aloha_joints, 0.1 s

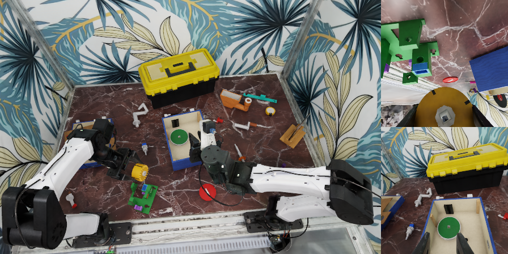R joints 64 68 33 18 42 24, 259 -44 219, 91 33 -23, 29 -93 -21, 32. L joints -10 76 52 -66 37 -77, 183 172 126, -12 -59 -80, 93 -36 12, 60. Camera -139 -7 882, 55 -3 -84, -8 -100 -1
[-0.168, 1.324, 0.903, -1.145, 0.637, -1.338, 0.63, 1.111, 1.191, 0.581, 0.316, 0.740, 0.416, 0.34]

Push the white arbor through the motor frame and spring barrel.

[-0.172, 1.317, 0.830, -1.177, 0.490, -1.409, 0.20, 0.982, 1.067, 0.510, -0.087, 0.642, 0.373, 0.33]
